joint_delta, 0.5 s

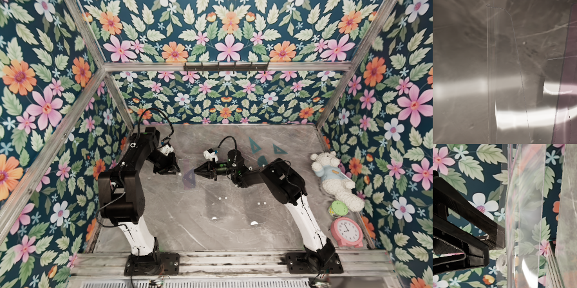R joints 39 139 78 58 -57 90, 349 151 120, -10 99 -2, -3 -2 -100, 9. L joints 2 104 83 -69 29 -5, 340 239 138, 2 -47 -88, 12 -87 47, 20. Camera -117 62 902, 62 0 -78, -1 -100 -1

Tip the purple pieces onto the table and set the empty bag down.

R500500500498500497495 L519492483508543526520
